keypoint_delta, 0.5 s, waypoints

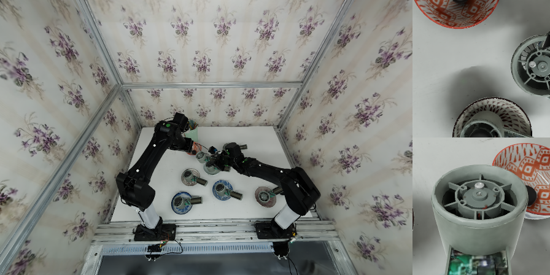R 35 751 467, -72 55 41, 41 -14 90, 36. L -109 649 472, 16 94 29, 97 -9 -24, 59. Camera 896, 0 76 65, 100 -1 0

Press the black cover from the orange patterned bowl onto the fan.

R525485429516464570489468503 L502532536487504489515498499
